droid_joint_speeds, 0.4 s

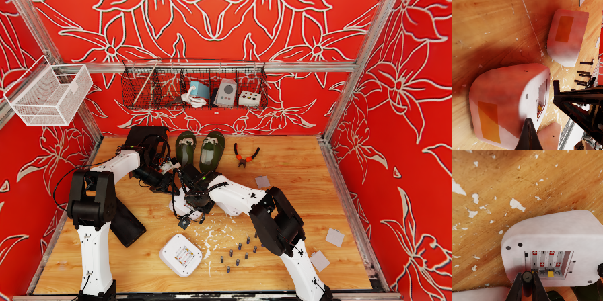R joints 48 126 99 -43 -1 -104, 339 63 54, 22 24 -94, 44 84 32, 9. L joints -6 127 97 -65 45 18, 388 146 68, -14 -70 -70, -31 -64 70, 0. Camera -110 -45 873, 67 0 -75, 0 -100 0

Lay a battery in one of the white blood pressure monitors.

[0.00, 0.01, 0.02, -0.01, 0.00, -0.01, 1.00, 0.00, 0.00, 0.00, 0.00, 0.00, 0.00, 1.00]
